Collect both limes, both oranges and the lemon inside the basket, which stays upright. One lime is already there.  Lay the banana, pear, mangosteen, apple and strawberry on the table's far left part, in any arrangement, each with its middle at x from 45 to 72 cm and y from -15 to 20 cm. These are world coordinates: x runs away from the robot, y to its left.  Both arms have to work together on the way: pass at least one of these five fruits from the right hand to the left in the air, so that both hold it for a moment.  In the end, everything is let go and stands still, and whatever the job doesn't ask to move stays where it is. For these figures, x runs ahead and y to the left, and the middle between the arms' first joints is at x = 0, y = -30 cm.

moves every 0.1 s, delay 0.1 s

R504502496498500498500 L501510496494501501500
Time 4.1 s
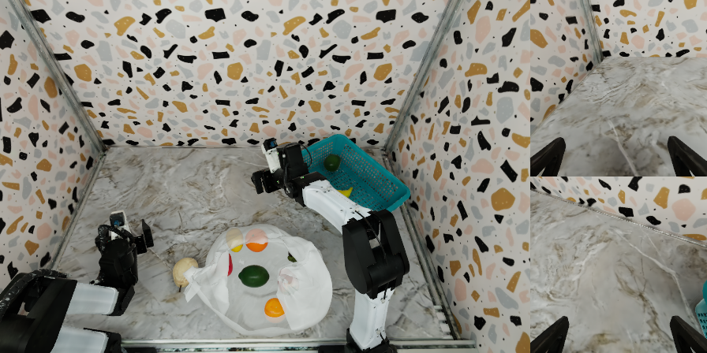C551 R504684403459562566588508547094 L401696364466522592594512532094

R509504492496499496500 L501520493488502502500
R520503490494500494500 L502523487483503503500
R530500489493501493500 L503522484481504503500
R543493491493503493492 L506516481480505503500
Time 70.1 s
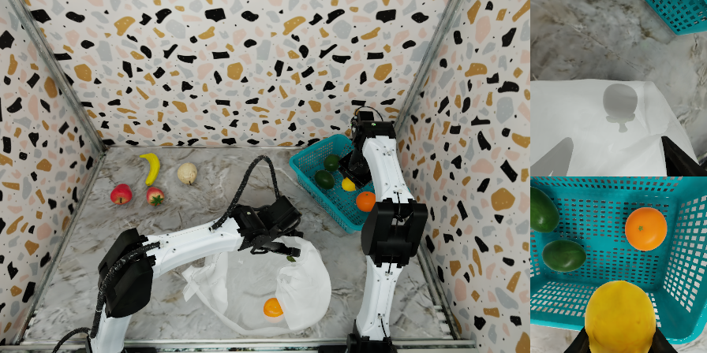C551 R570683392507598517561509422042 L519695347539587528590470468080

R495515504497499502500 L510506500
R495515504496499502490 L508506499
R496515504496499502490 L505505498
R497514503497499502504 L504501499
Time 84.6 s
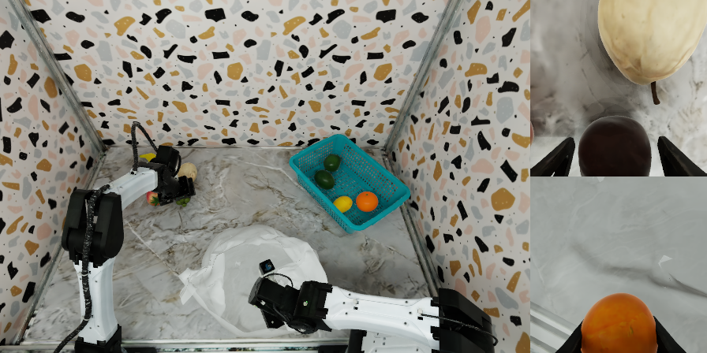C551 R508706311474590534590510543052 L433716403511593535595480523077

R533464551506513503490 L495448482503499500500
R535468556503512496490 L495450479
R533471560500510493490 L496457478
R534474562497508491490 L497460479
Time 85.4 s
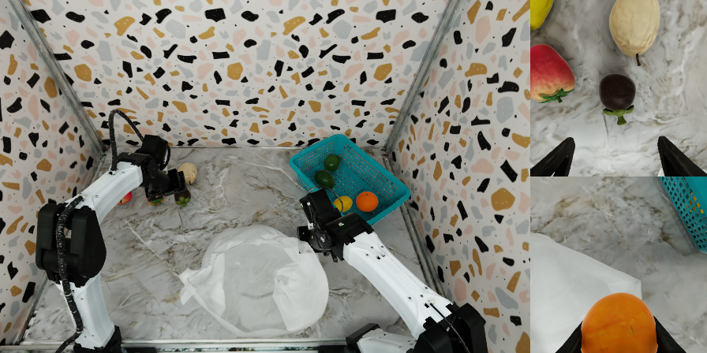C551 R536688350493591540600504508052 L431696394511593536595480523077

R537486567494496497490 L500475504506500499500
R537488566495494498490 L500479503506500499500
R538490566497492498490 L501480503506500499500
R538491567498491499490 L501481503505500499500
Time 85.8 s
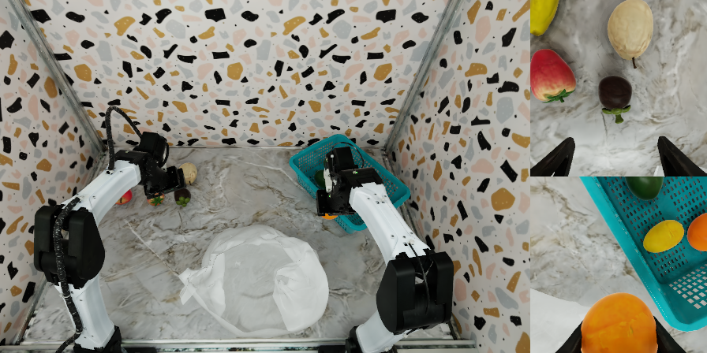C551 R551684372498594534600500505052 L431694394511592538595479523077

R539493568500489499490 L500481503505500499500
R540495569502489499490 L500481503505500499500
R538499565504489499490 L501483502505500499500
R536503562505490499490 L501487502504500499500
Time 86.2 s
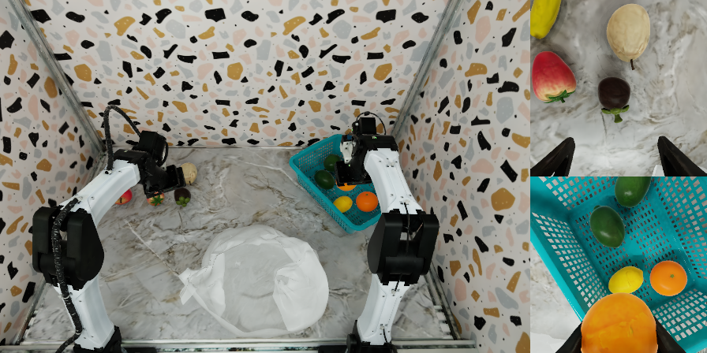C551 R567682396499594535600498509052 L431692394511591540595479522077

R529509552504492500490 L501494502
R523513544503493500490 L500501502
R511516528501496501490 L501503502
R504515518 L500503502
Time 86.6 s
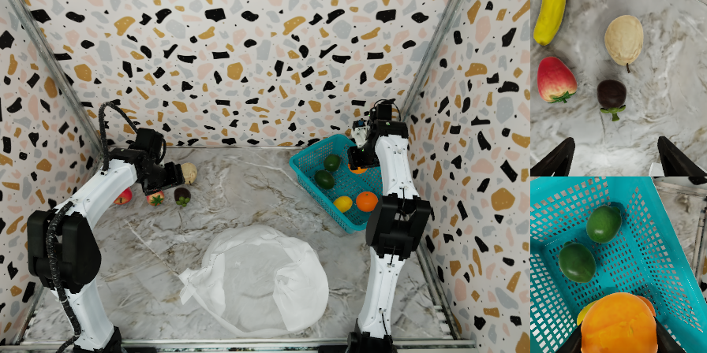C551 R579684412499592540599495514052 L431689395512590542595478521077

R498510509 L501503502
R497504508 L501503501
R497501508 L501503501
R497501508 L500503501
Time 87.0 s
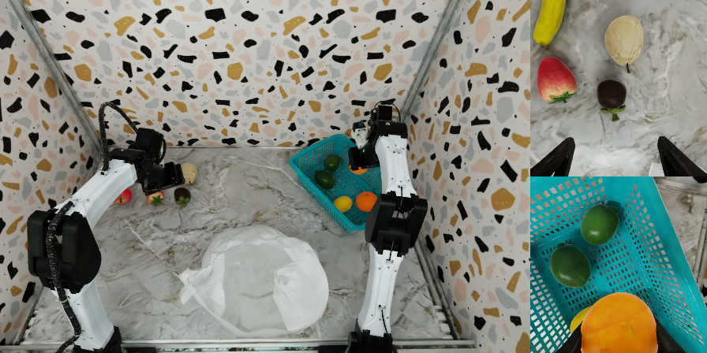C551 R580687414498593538599496515052 L431688395512590542595477521077

R497501508 L500503501
R497502508 L501504500
R497502507 L501504500
R498503505 L500504500
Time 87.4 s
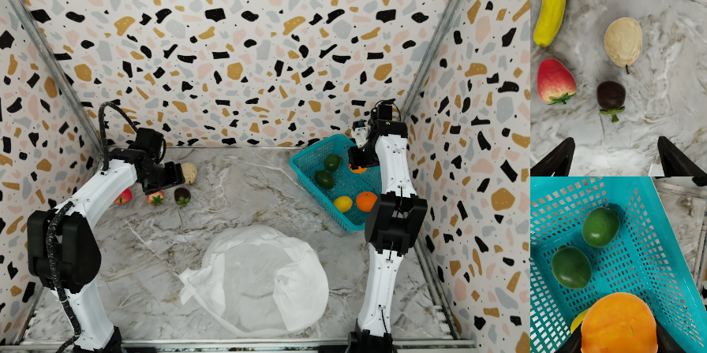C551 R579686414497592539599496516052 L431688395512590543595477521077

R499502504 L500504499
R500499503 L500504499
R500499503 L501504499
R500499502 L500504499
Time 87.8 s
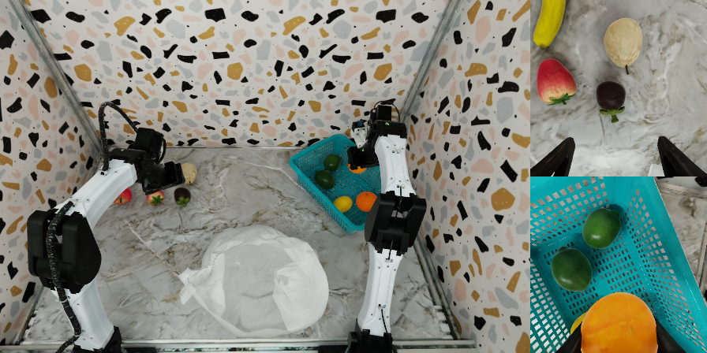C551 R579687415496592539599497516052 L431688395512589543595477521077

L500503499
L500503499
L500502499
hold
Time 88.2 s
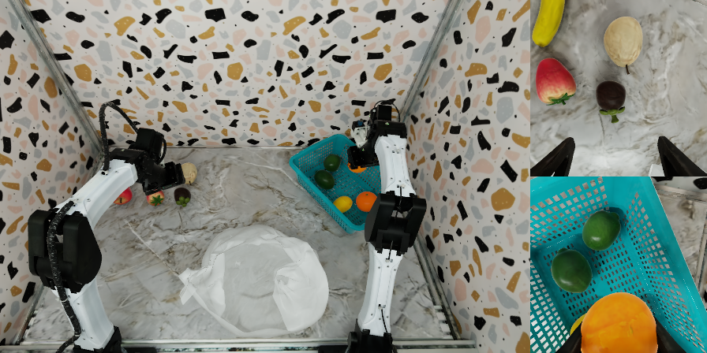C551 R579687416496592540599497516052 L431689395512590543595477521077

hold
R501503503501501500490
R502507507502501499490
R503521509
R504537508499501500490
R505555503494501501490
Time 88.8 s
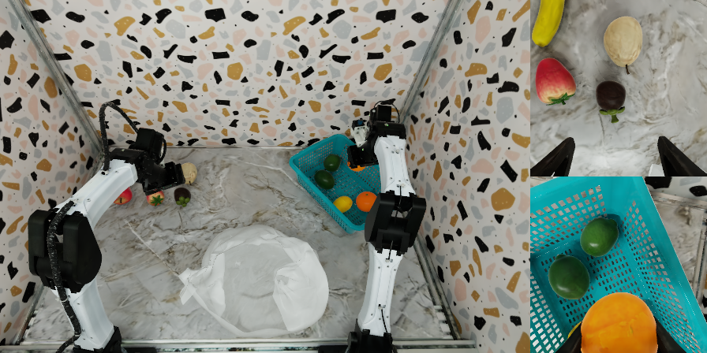C551 R580689418497591542599496516052 L431689395512590543595477521077

R504562500493501501490
R502558496492501501490
R501551491491501501490
R502535494493500501490
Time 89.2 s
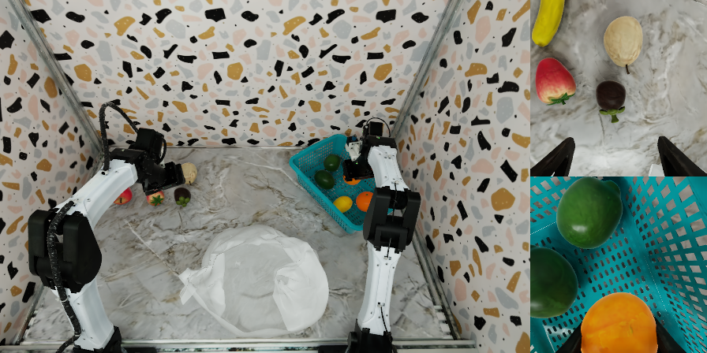C551 R580708417496594534599499516052 L431689395512590542595477521077

R502526494495500500490
R501519494496500500490
R502515493496501500490
R501511492496501500490
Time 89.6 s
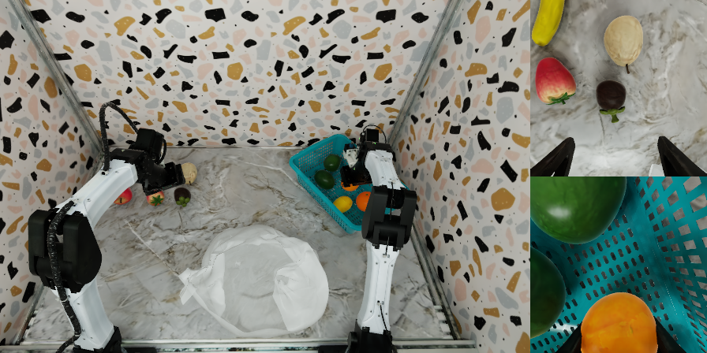C551 R580714417495595531599500516052 L431689395512590542595477521077

R501511492496501500490
R501510492496501500529
R501510492496501500529
R501509492496501500518
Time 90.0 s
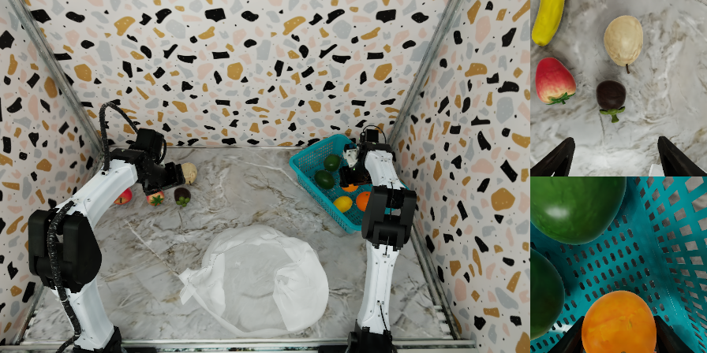C551 R580715417495595531599500516069 L431689395512590542595477521077

R501509492496501500500
R501509492496501500500
R501507493497501500500
R502504495
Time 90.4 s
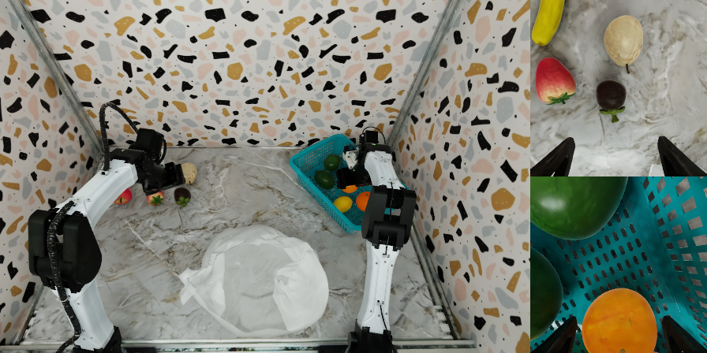C551 R579716416495596529599501516079 L431689395512590542595477521077

R502501497
R502498499
R501498499
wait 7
R500498501
R500498501
R500498501
R500498501
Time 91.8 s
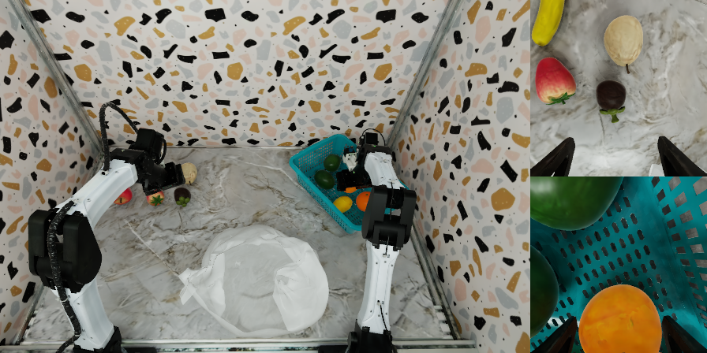C551 R580718415495596527599501516079 L431689395512590542595477521077

R500498501
R500498501
R500498501
R500498501
R500498501
R500498501
R500498501
R500498501
R500498501
R500498501
R500493500
R500487499502500500500
R500472494
R500457489504500499500
R499439481504500499500
R499429476505500499500
R498430476505500499500
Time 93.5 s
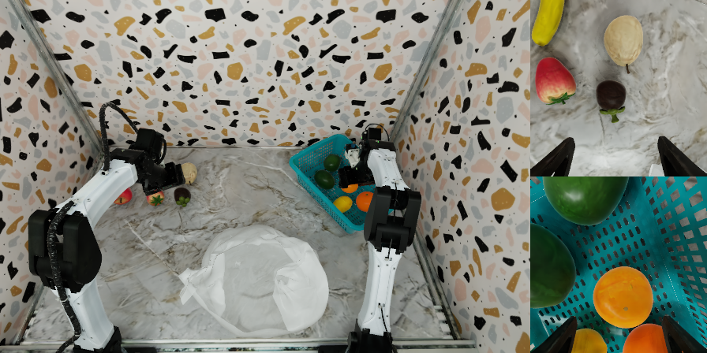C551 R579707412495595529599500516079 L431689395512590542595477521077

R497438476504500499500
R497452481503500499500
R498461486504499499500
R499469495505499499500
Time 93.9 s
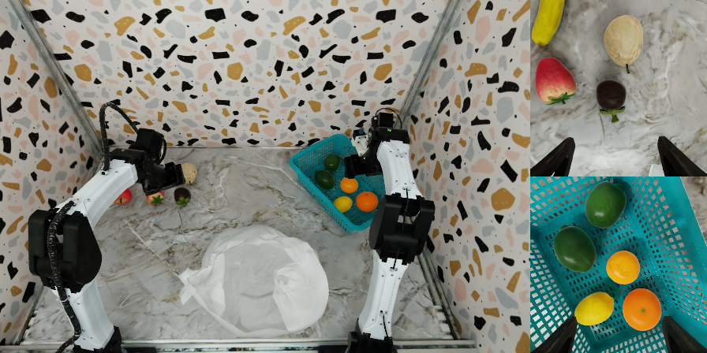C551 R578687406496593535599498515079 L431689395512590542595477521077

R500472501506499499500
R500478503506500499500
R500483502505500499500
R500487501503500499500
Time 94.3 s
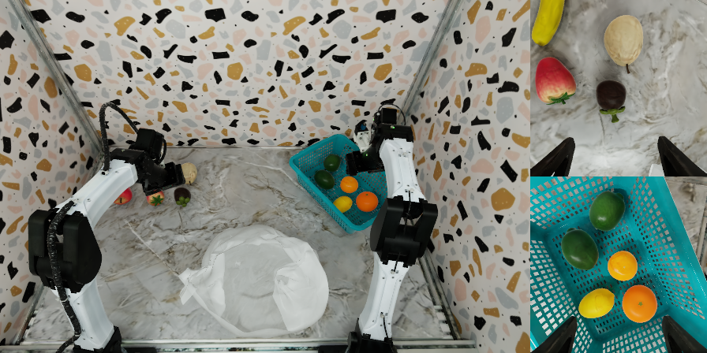C551 R578683406497593538599497515079 L431689395512590542595477521077

R500488501503499499500
R500489501503499500500
R500489502503499500500
R500489502503500500500
R501490502
R501494500
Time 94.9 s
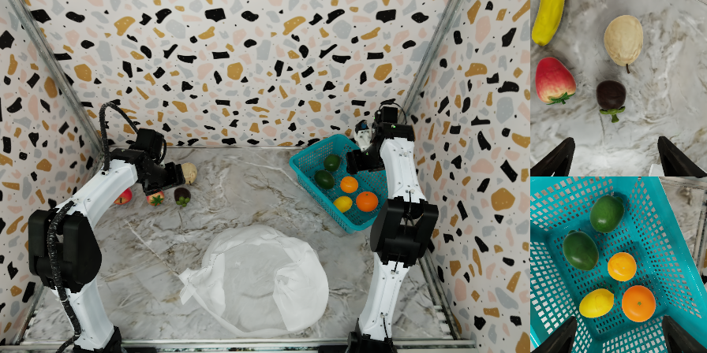C551 R578681406497592539599497515079 L431689395512590542595477521077

R501498500
hold
R501503500
R500503500
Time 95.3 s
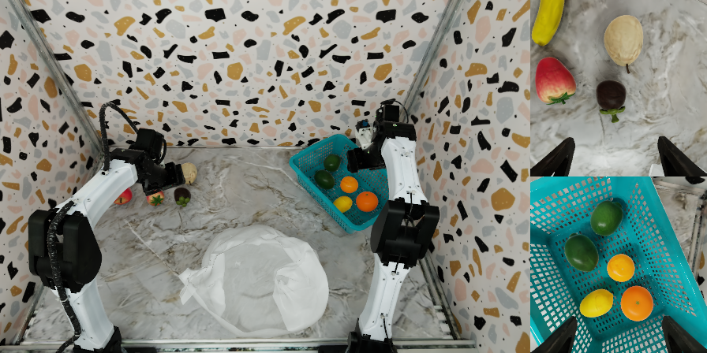C551 R579679406497591541599496515079 L431689395512590542595477521077

R500503500
R500503500
R500503500
R500503500
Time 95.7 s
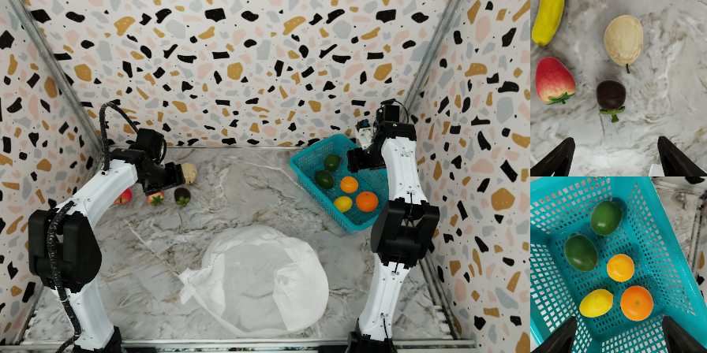C551 R579679406497591541599496515079 L431689395512590542595477521077

R500503500
R500503500
R500503500
R500503500
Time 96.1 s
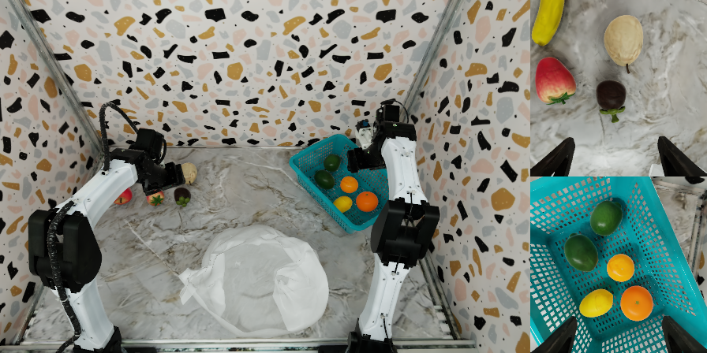C551 R579679406497591541599496515079 L431689395512590542595477521077

R500503500
R500503500
R500502500
R500502500
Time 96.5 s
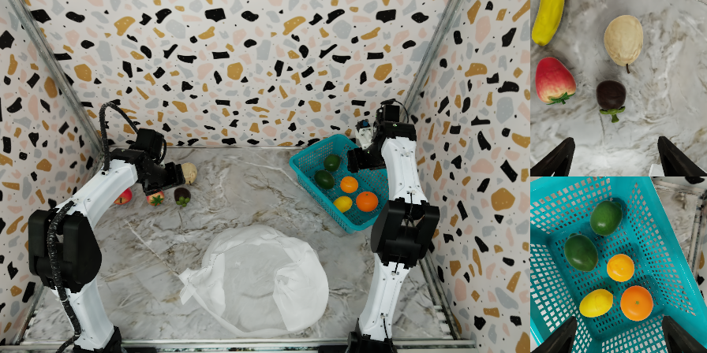C551 R579679406497591541599496515079 L431689395512590542595477521077

R500502500
R499502500
R499502500
R499502500
R499502500
R499502500
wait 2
R500502500
done
